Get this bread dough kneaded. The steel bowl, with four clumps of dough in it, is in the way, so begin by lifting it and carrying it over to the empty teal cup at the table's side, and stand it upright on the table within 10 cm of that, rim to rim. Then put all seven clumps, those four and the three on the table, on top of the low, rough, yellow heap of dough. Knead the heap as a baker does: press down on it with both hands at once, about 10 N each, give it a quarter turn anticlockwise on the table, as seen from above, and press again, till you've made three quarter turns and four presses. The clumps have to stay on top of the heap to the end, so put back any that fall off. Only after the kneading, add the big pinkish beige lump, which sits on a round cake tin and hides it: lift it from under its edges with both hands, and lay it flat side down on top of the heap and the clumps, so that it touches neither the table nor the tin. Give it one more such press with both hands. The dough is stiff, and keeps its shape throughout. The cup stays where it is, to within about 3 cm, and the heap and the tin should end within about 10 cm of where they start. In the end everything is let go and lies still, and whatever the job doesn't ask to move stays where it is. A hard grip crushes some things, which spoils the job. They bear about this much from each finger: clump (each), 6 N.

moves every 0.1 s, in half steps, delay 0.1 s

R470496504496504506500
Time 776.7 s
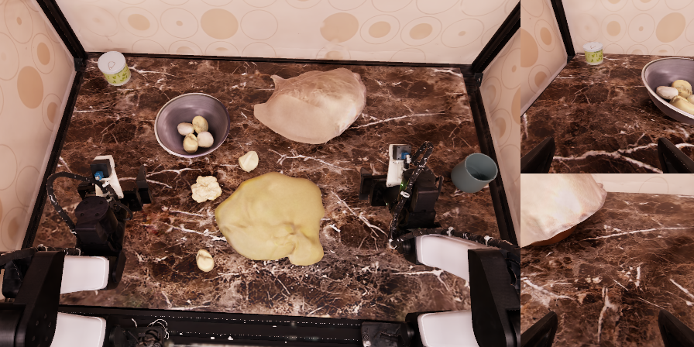C565 R573702346497553585600498505095 L420692341488527596599505511096

R440494508493508511500
R437492511493508513500
R437486517493514515500
R441492514491520517500
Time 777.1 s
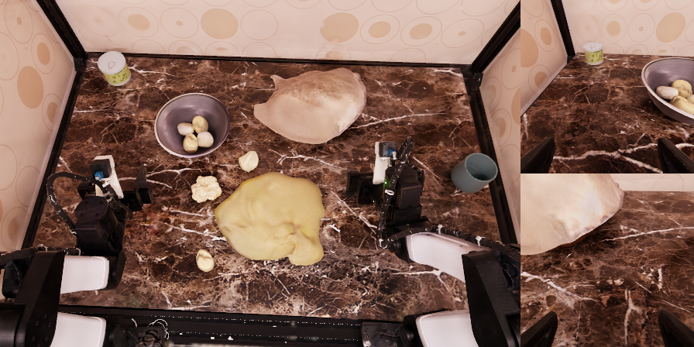C565 R564700347494555584600502506095 L420692341488527596599505511096

R427496513487520517500
R452502507489516513500
R456502507489520513500
R450502506487520513500
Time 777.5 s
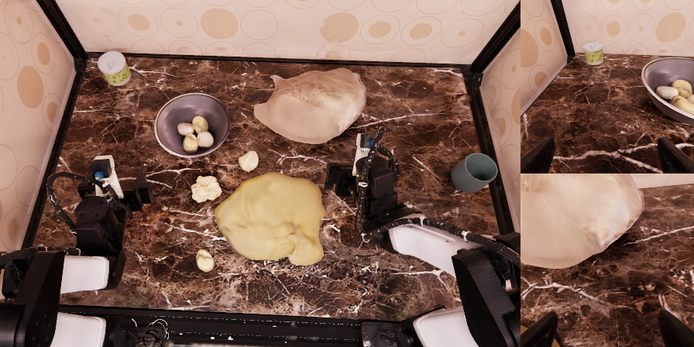C565 R552699349493557582599510501095 L420692341488527596599505511096

R425498511487520515500
R446496508491516513500
R452500507489518513460
R450504506487520511460
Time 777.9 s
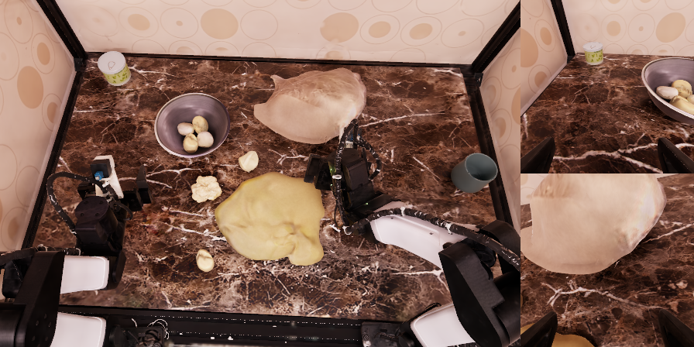C565 R541697351493560580598518495086 L420692341488527596599505511096

R426498509487518515469
R446498506491514511489
R452500503489516511494
R448502504487520509500
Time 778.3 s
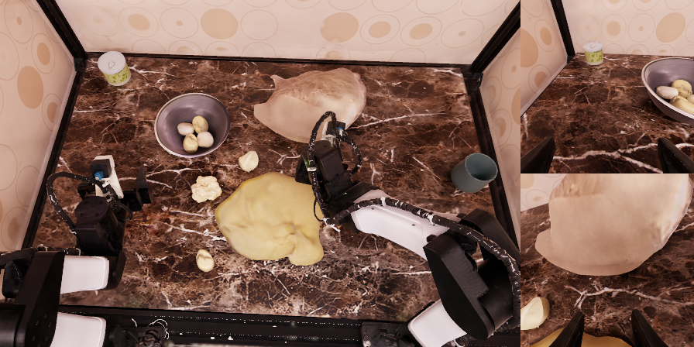C565 R530696353492563577596525489046 L420692341488527596599505511096

R424498507487518513500
R446500504491514509500
R454502501489516509500
R450504504487518509500
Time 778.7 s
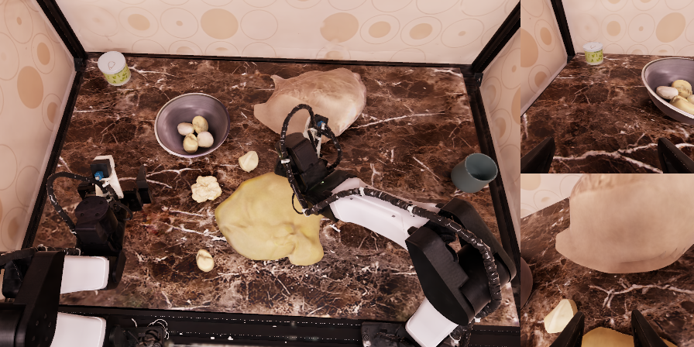C565 R519695355491566575593532483046 L420692341488527596599505511096

R426500507487518511500
R446502502490514507500
R452504499488514507500
R450506502486516507500
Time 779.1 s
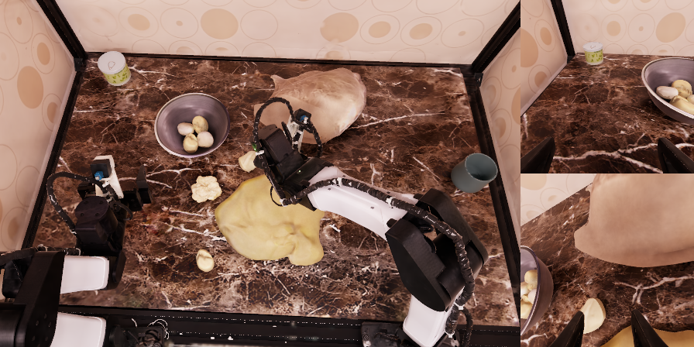C565 R508694356490569572590538477046 L420692341488527596599505511096

R428500507487518511500
R448502500490514507500
R452506495488514505500
R452508497486514505500
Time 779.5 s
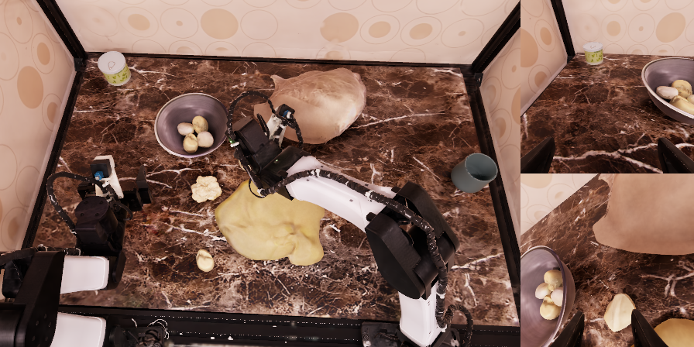C565 R497692358488571570585543471046 L420692341488527596599505511096

R436504507488514507500
R450508498490512503500
R461514493488510501500
R471516494488510501500
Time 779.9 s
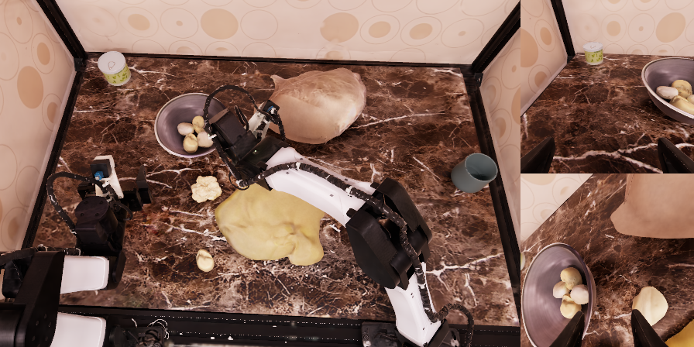C565 R486691360487572568581548465046 L420692341488527596599505511096

R472514500490510501500
R474514496490508501500
R475516494492506499500
R481516491492504499500
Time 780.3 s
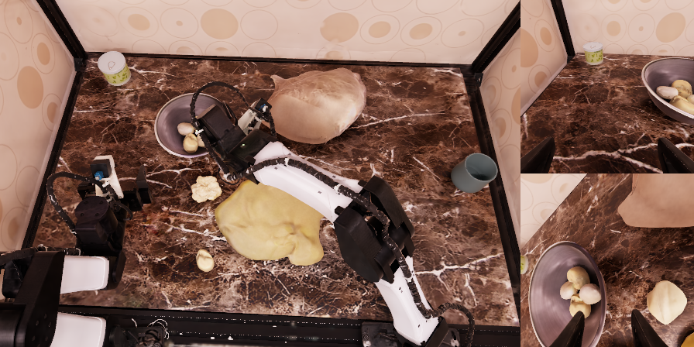C565 R482691362487574566577549460046 L420692341488527596599505511096

R487520493494502496500
R492524497494502496500
R492526501494500496500
R490526503496500496500
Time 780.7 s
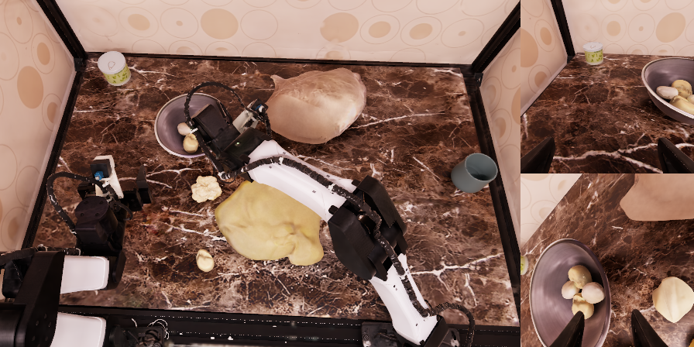C565 R480692362487575565576549458046 L420692341488527596599505511096

R494522500496500496500
R498516498
R500512498
R500510498
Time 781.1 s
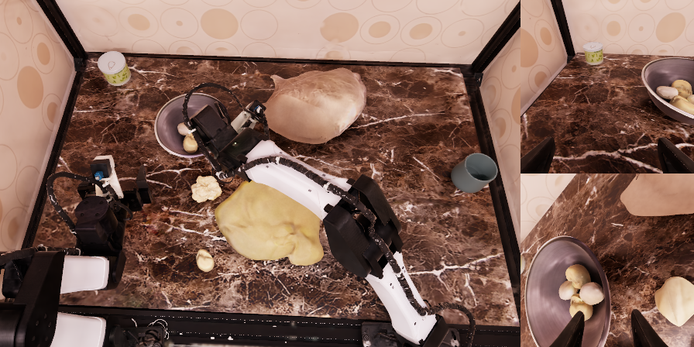C565 R479694363487575565576549458046 L420692341488527596599505511096

R500510498
R500510498
R500510498
R502508498
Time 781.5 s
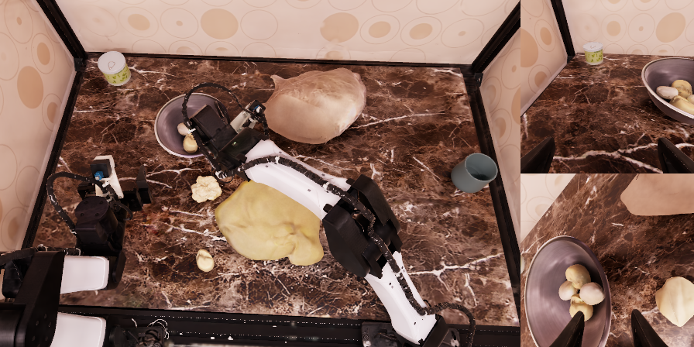C565 R479694363488575564576549458046 L420692341488527596599505511096

R502504498
hold
hold
hold
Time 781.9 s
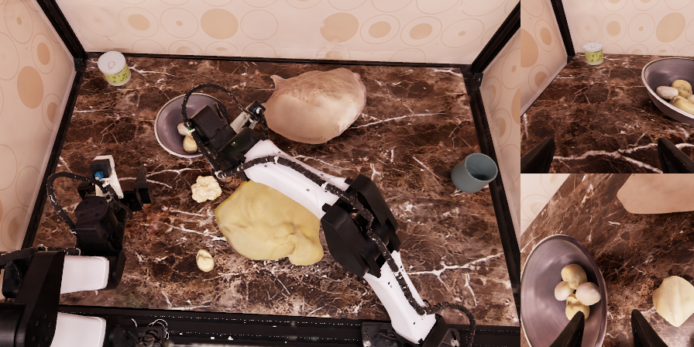C565 R479695363489576564577547457046 L420692341488527596599505511096

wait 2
R495512510
R490524523
R488536531
R494540534
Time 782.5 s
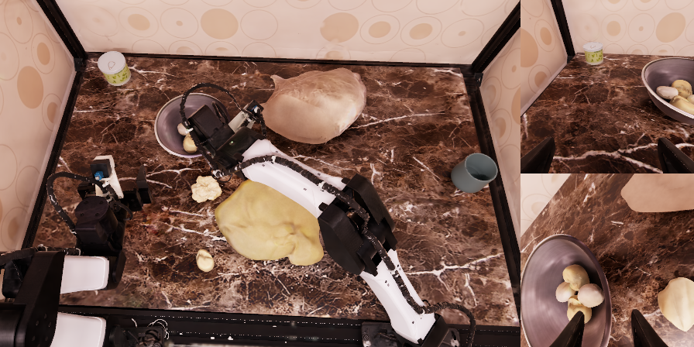C565 R477697364488576564577548457046 L420692341488527596599505511096

R498536534
R496526534
R500510530
R500500522
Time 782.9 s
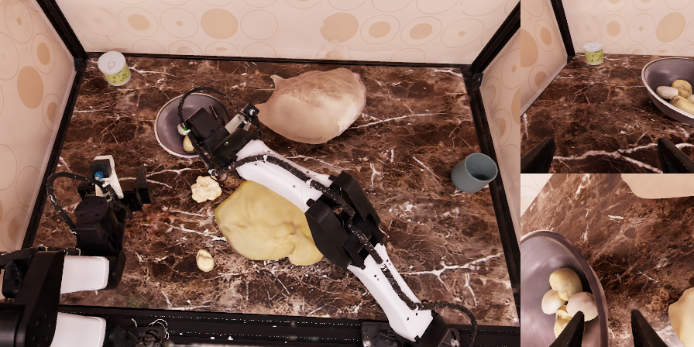C565 R476704367490577563577546456046 L420692341488527596599505511096

R499494514
R499494512
R501498510
R501498510
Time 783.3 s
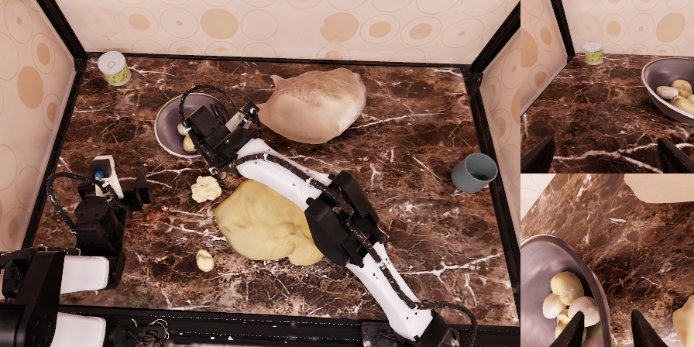C565 R476704368489577563577547457046 L420692341488527596599505511096

R501498508500498502460
R502500506500500500460
R500500502500500500476
R500502500500500500493
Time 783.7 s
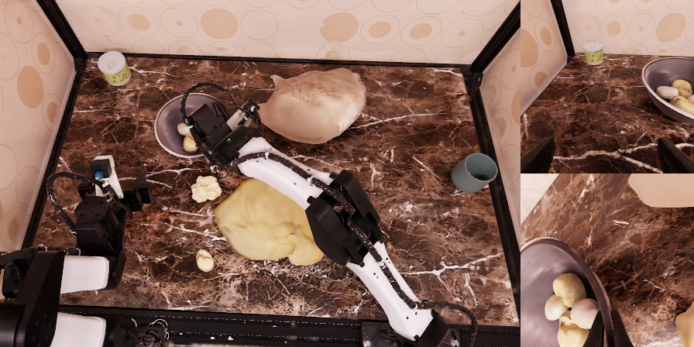C565 R476704369488576563577547458008 L420692341488527596599505511096

R500500500500500500493
R500500500500500500493
R500490500
R500480500
R502462500
R502444498
R502426498
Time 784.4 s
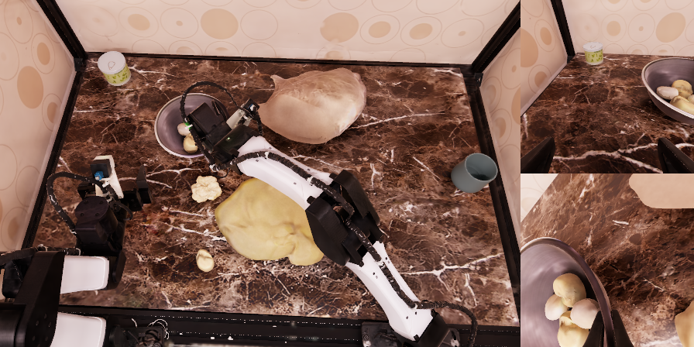C565 R476703369489577562578546457008 L420692341488527596599505511096

R498410502
R494416506509502507493
R489424511511504511493
R485430515513504515493
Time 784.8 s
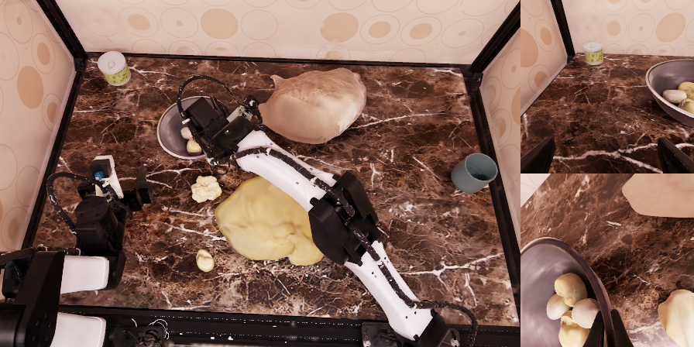C565 R478700367493581558581539456008 L420692341488527596599505511096

R483428517515504517493
R481430519517504517493
R481430521517504517493
R481432519517504517493
R483434519515504517493
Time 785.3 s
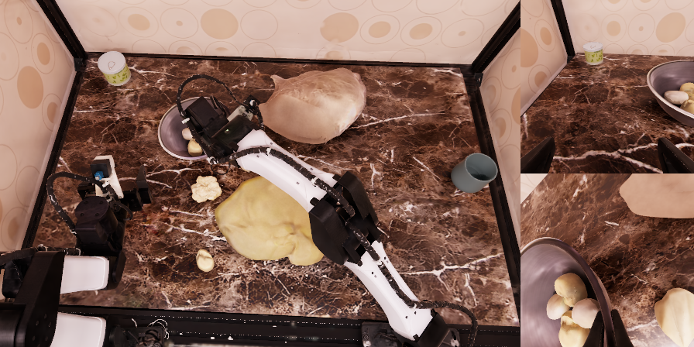C565 R478700367493581558581538456008 L420692341488527596599505511096

R487442517513504515493
R491448515511504511493
R493454511511502509493
R496462506509502507493
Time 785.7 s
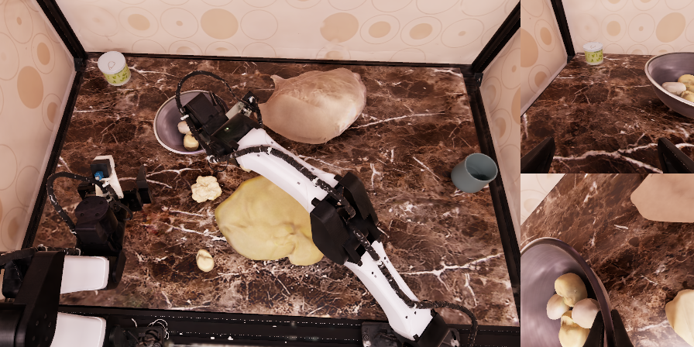C565 R477696368490579561579543457008 L420692341488527596599505511096

R500474504506502504493
R504490502
R506510498
R506522496496500494493
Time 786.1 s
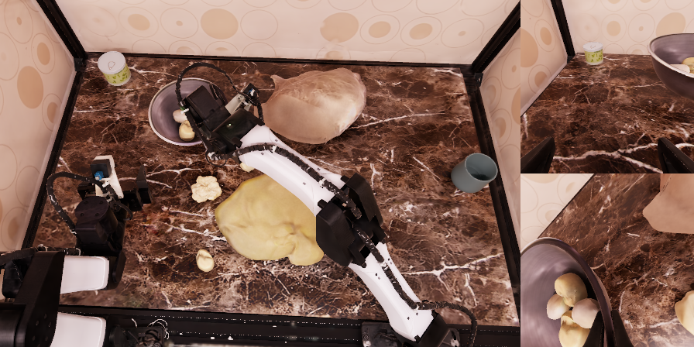C565 R476689370487575565577549458008 L420692341488527596599505511096

R504524494496500494493
R504520496496500496493
R504520496496500496493
R531512486496500496493 L501510490490496497500
R556502476 L505518482481492491500
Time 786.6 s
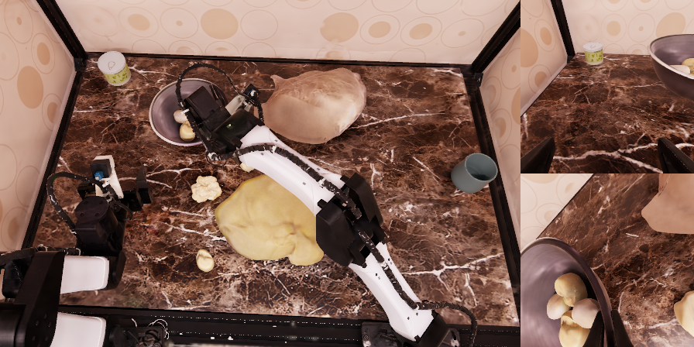C565 R476691370488576564577548458008 L420693341488527595599505511096

R554490476 L505516482481490491500
R555456486504498504493 L508522477475486488500
R550432494511498511493 L508534473467484486500
R541436491509496511493 L508528477469484488500
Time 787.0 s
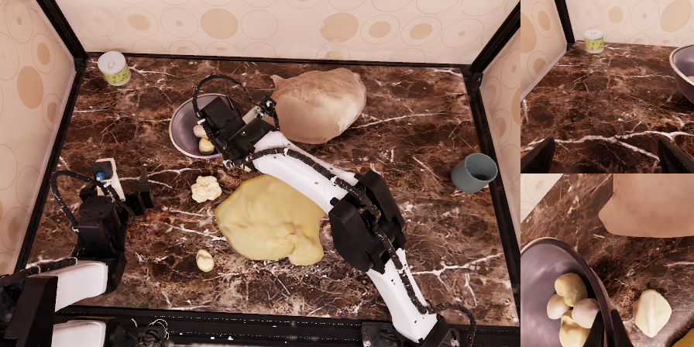C565 R488694364494579561579541454008 L422695338486537592599502514096

R545444485507494510493 L510526475467482486500
R547458483505492510493 L516532469463480487500
R543476481502492506493 L514528469467480488500
R543478481500492504493 L529528460469480488500
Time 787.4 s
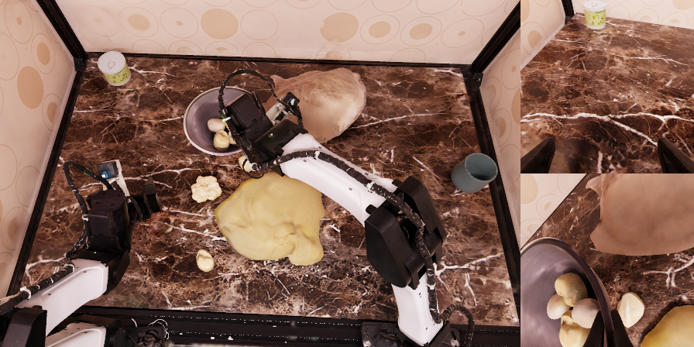C565 R499686361493577563577544455008 L425698334484551584598498519096

R537476487502492506493 L541532451469480490500
R541476483500492506493 L556528446467480490500
R525478488500492506493 L531516462477482494500
R526476492502492506493 L532508466480478495460
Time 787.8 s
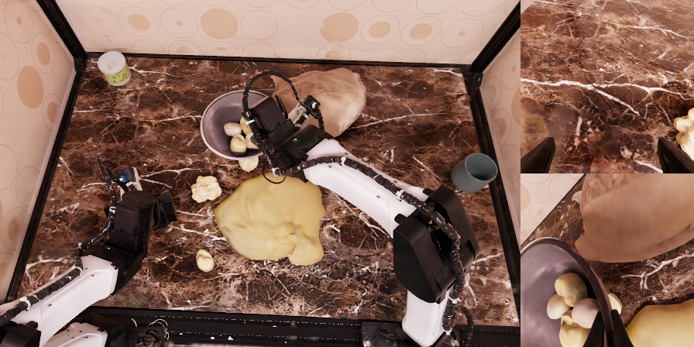C565 R508684358494578563577544454008 L435703327485565574597496523096

R531480490502492506493 L539508463480478497460
R543484483500490506493 L563506461478482496479
R531486488498490504493 L538504469484482497500
R530482494500492506493 L531506464482480499500
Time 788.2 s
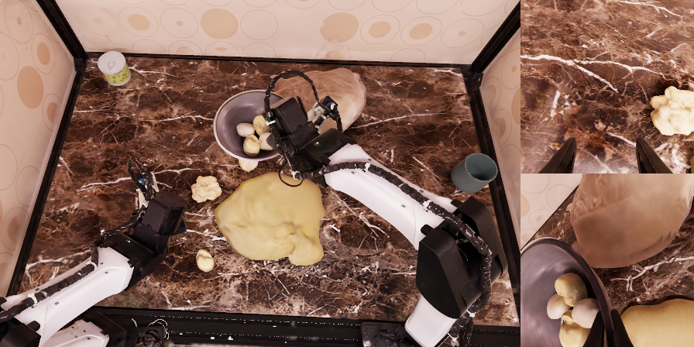C565 R517681355493577563577544454008 L445704323485573567596495527056

R530484494500490506493 L537504457480478499500
R541488487498490504493 L561502454476482498500
R527492488498490504493 L538498465484482499500
R532488494500490504493 L527498454480480499500
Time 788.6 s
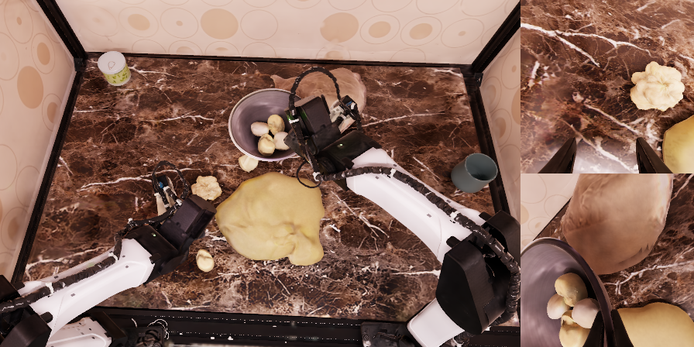C565 R525678354493577564577545454008 L455705318485580559595494532056

R535490491498490504493 L528498442474480500500
R543492489498488504493 L543494435470482498500
R551488490498490504493 L541488423466482494500
R558488492498488504493 L528486410462480495500
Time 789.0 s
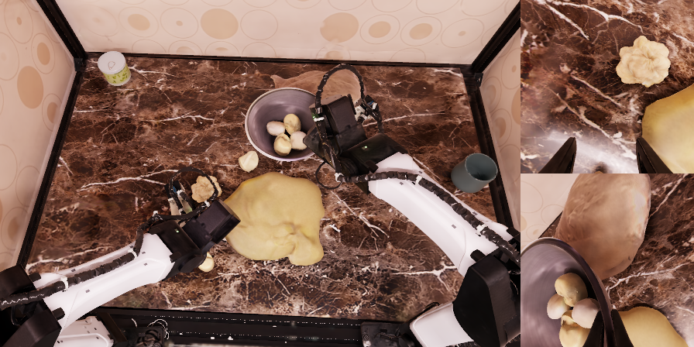C565 R535676353494576564576545454008 L464704311485586549592494538056

R546490493498488504493 L512488411464480497500
R547496491498486504493 L506490411464482499500
R551502488496484504493 L502492412466482498500
R539506489496484504493 L501492426470486500500
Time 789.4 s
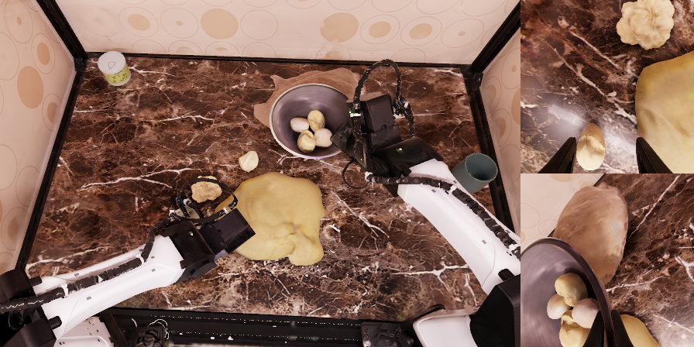C565 R547673352495575565575546453008 L469702301488593535589495545056

R543508491496484506493 L496500448478490502500
R545510489496484506493 L490508469486492503500
R533514490496482506493 L489510481490494505500
R537516489498482506493 L489508485492496507500
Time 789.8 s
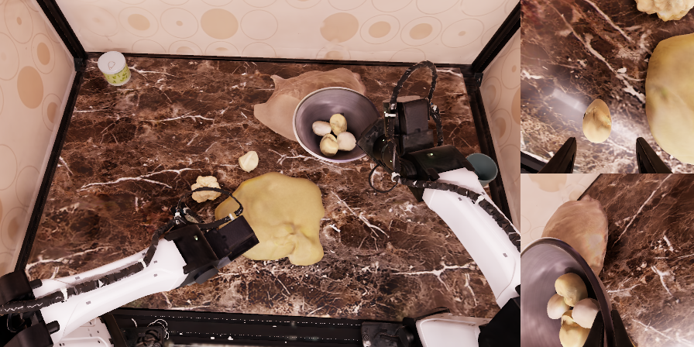C565 R560673350496576565575545452008 L471702295489596527587496549056

R541520489499482508493 L487508485492498507500
R527520492499480508493 L487506487495498508500
R534522494501482508493 L487504487495500508500
R534524496503480510493 L485504489497500508500
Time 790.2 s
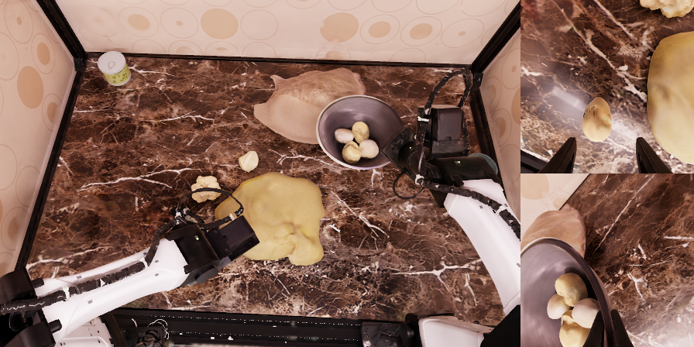C565 R572676347498577563575543450008 L471703294489596525586497550056

R522524496503478510493 L487504489496500506500
R526528494505480510493 L487502491496500506500
R528532496505478510493 L489502493496500506500
R516528497505478512493 L492502495
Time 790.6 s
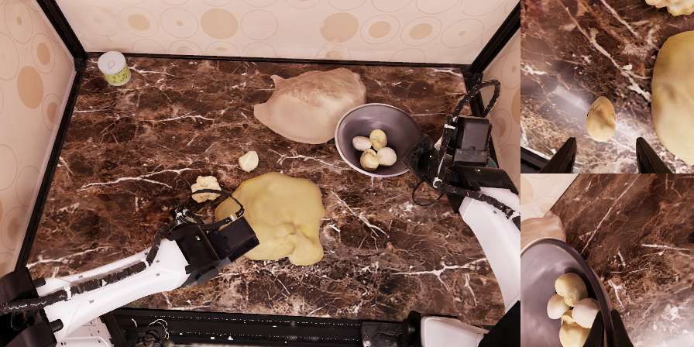C565 R583681344499578563575542449008 L470703293487596524586499551056

R522532496505478512493 L496500498
R524536498507478512493
R516534499507476514493
R522540498505478512493
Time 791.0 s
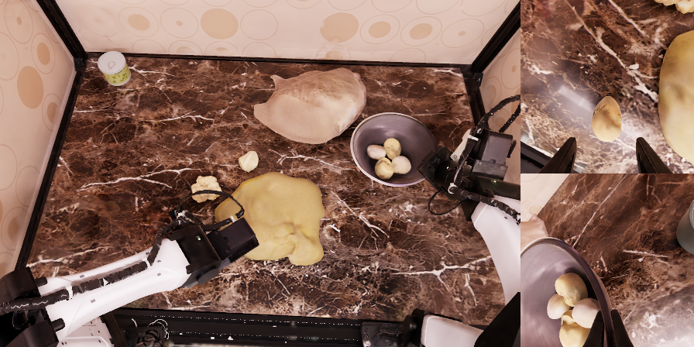C565 R593685341499577563575542449008 L469703292485596523586501551056

R522546498505476514493
R512546501503476514493
R506556500501476516493
R494556502501476516493
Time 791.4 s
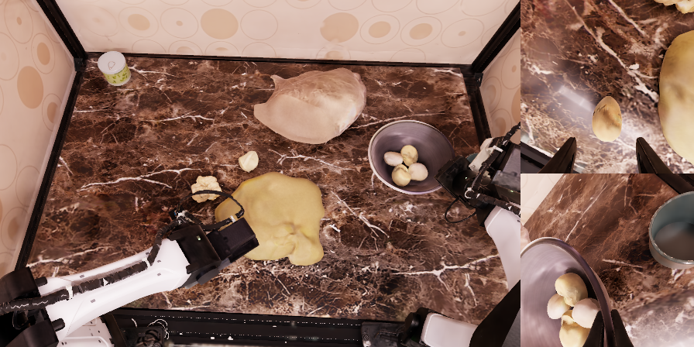C565 R603690339501577564575542449008 L469703292485596523586501551056

R488554505501476518493
R480546505501476518493
R474542508503478518493
R467542508503480520493
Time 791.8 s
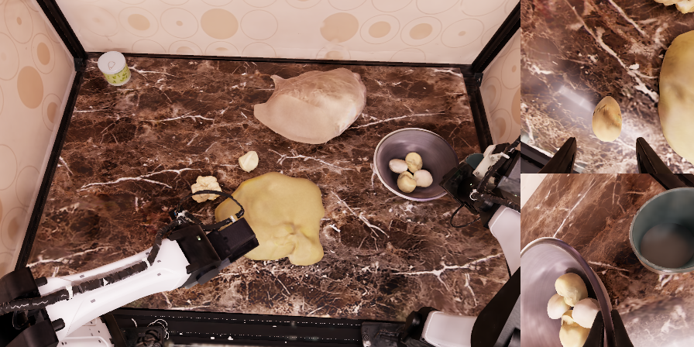C565 R607695338500577564577541450008 L469703292485596523586501551056

R461544509501480520493
R460540507502482522493
R460538505501482520493
R460538505501482520493
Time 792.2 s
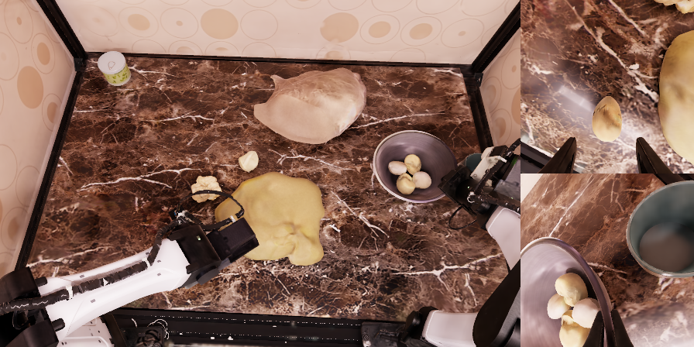C565 R608698338500576564577541452008 L469703292485596523586501551056

R462540505500482522493
R460542505500482522493
R460536505500482522493
R460530503500482522493
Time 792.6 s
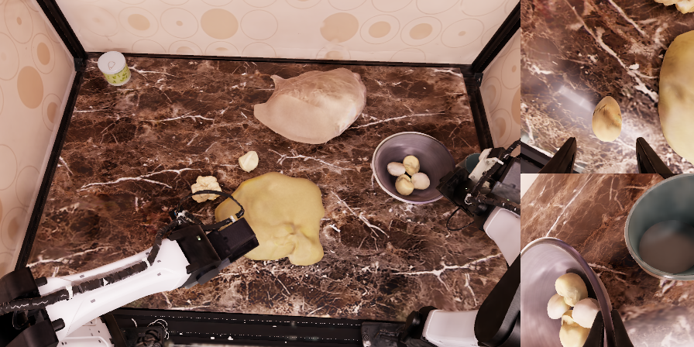C565 R608700339500576565578541452008 L469703292485596523586501551056

R460528503499482520493
R460528501497482520493
R460528501498484522493
R460528499498484522493
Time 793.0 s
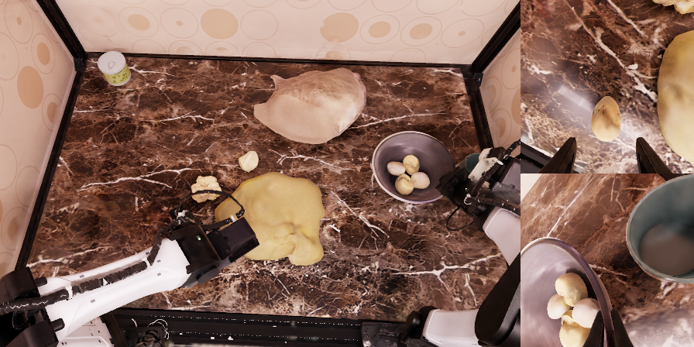C565 R608700339499575566578541453008 L469703293485596523586501551056

R462526497497484520493
R467520492495488516493
R473516490495490512493
R479514489495494508493
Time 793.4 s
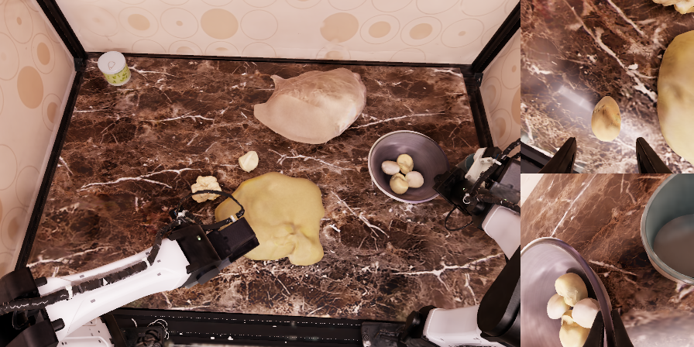C565 R605702341492574566577547457008 L469703293485596523586501551056

R485512489494496506493
R491510491494498504493
R495508490
R497506492
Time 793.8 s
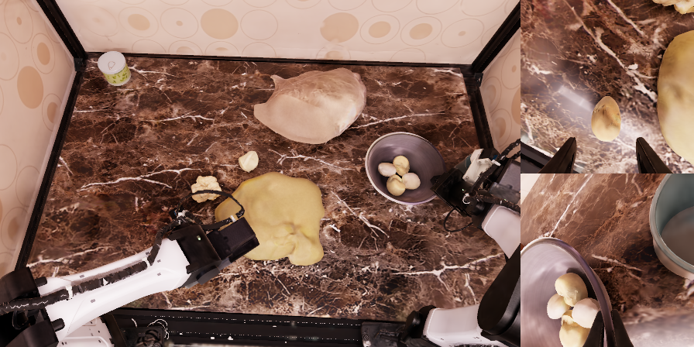C565 R603703340489575566577549458008 L469703293485596523586501551056

R500506494
R502504496
R502504496
R502504496
R502504496
R502504496
R502504496
R502504496
R502504496
R500504496
R500504496
R502504496498500500538 L498520502
R502502498498500498538 L496538506
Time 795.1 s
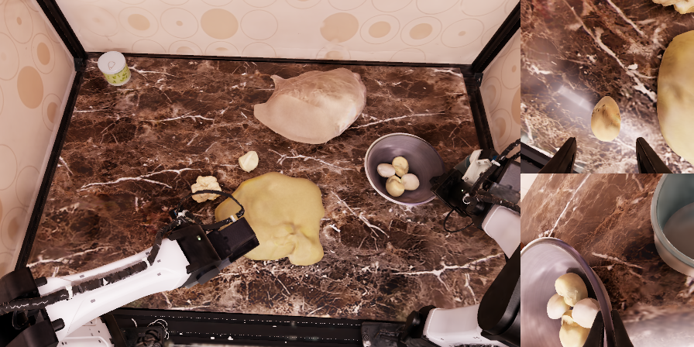C565 R603703339488575565576549458013 L469703293485596523586501551056

R502502498500500498526 L492550507
R502498504 L486556503
R506496506 L488552503
R504496506 L492548503
